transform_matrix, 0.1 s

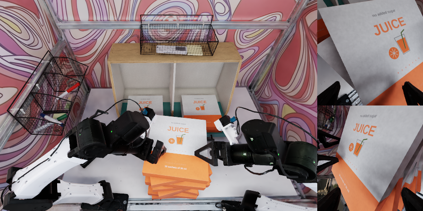R 106 -84 332, 24 74 -62, 34 -67 -66, 91. L 127 99 327, 38 -50 -78, -48 -82 29, 91. Camera -140 57 870, 63 4 -78, 6 -100 0
right matrix: 0.909 0.338 0.243 0.106 0.049 -0.666 0.744 -0.084 0.414 -0.664 -0.622 0.332; gripper: 0.091
left matrix: 0.788 -0.485 0.380 0.127 -0.266 -0.824 -0.500 0.099 0.555 0.293 -0.778 0.327; gripper: 0.091

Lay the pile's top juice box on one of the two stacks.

right matrix: 0.914 0.344 0.214 0.104 0.072 -0.658 0.749 -0.078 0.399 -0.669 -0.627 0.331; gripper: 0.092
left matrix: 0.806 -0.508 0.303 0.112 -0.304 -0.795 -0.525 0.096 0.508 0.331 -0.796 0.319; gripper: 0.092
